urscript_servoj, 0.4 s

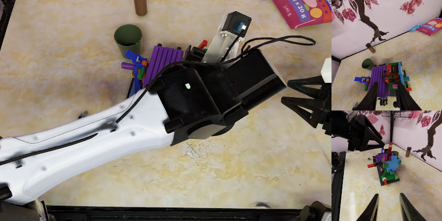R joints -22 66 51 -58 -72 -71, 249 -231 234, 44 84 -30, 89 -47 0, 39. L joints -65 107 103 -49 -51 -23, 308 -54 270, 88 -2 -48, -20 -92 -33, 35. Camera -2 12 712, 41 1 -91, 1 -100 -1
servoj([-0.3888, 1.1594, 0.8932, -1.0043, -1.2593, -1.2464]) # right
rq_move(148) # right
servoj([-1.1423, 1.8718, 1.8024, -0.8481, -0.8924, -0.4089]) # left
rq_move(157) # left

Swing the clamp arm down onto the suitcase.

rq_move(145) # right
servoj([-1.1311, 1.8889, 1.7805, -0.8264, -0.8937, -0.3888]) # left
rq_move(160) # left
